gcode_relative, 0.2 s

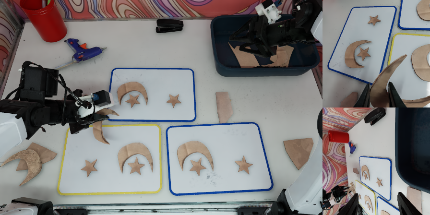R 462 -226 183, 31 70 -64, -2 -67 -75, 58. L 278 167 109, 33 -61 -72, -94 -25 -23, 26. Camera -11 -3 718, 45 0 -89, -1 -100 -1

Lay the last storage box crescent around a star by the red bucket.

T1 G91 G1 X7.2 Y-19.1 Z-4.0 A-3.3 B-0.3 C-0.2 S58.8
T2 G91 G1 X-7.5 Y3.0 Z-1.4 A3.6 B-0.1 C-3.2 S15.5
